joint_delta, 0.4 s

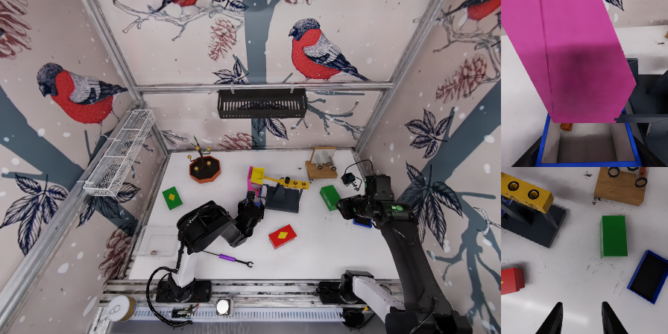R joints -5 58 60 -59 -11 -17, 256 -293 215, 55 15 -82, 26 -97 0, 34. L joints -47 117 40 50 -35 -17, 368 45 41, 92 -14 -37, -15 -99 0, 70. Camera -121 34 899, 64 2 -77, 1 -100 -2

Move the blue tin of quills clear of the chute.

R500500500500500500501 L454472439511450465490
